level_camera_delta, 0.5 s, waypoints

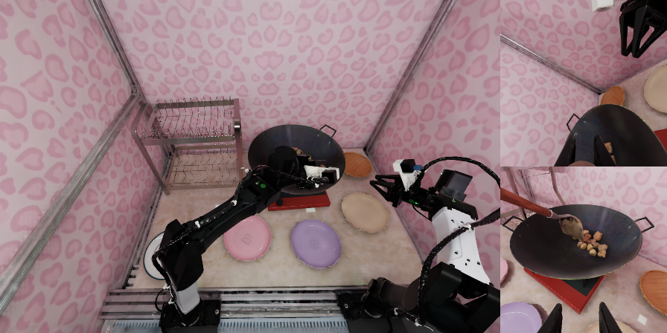R 413 580 430, -62 28 73, 77 2 64, 30. L 216 502 439, 88 15 44, 15 80 -58, 18. Camera 871, -2 75 66, 100 3 0

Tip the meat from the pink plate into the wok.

R499499500499500500501 L511499545511499515482
